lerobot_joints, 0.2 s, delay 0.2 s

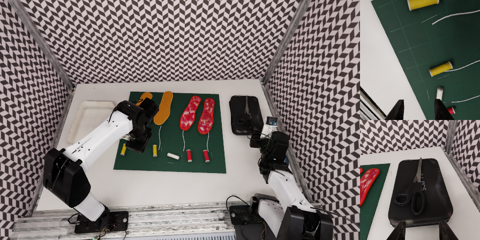R joints -14 56 17 17 -7 -1, 320 -361 130, 91 -10 -39, -12 -99 -3, 38. L joints -34 96 84 -78 -2 -101, 253 143 140, 0 3 -100, 93 -38 -1, 37. Camera -94 8 877, 54 -3 -84, -5 -100 1
{"right_j1.pos": -13.8, "right_j2.pos": 56.0, "right_j3.pos": 16.9, "right_j4.pos": 17.0, "right_j5.pos": -7.4, "right_j6.pos": -0.9, "right_grip.pos": 41, "left_j1.pos": -34.2, "left_j2.pos": 96.1, "left_j3.pos": 84.0, "left_j4.pos": -78.1, "left_j5.pos": -2.2, "left_j6.pos": -101.5, "left_grip.pos": 39}

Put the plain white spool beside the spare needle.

{"right_j1.pos": -13.8, "right_j2.pos": 56.0, "right_j3.pos": 16.9, "right_j4.pos": 17.0, "right_j5.pos": -7.4, "right_j6.pos": -0.9, "right_grip.pos": 40, "left_j1.pos": -33.5, "left_j2.pos": 94.3, "left_j3.pos": 84.0, "left_j4.pos": -78.9, "left_j5.pos": -1.8, "left_j6.pos": -100.5, "left_grip.pos": 40}
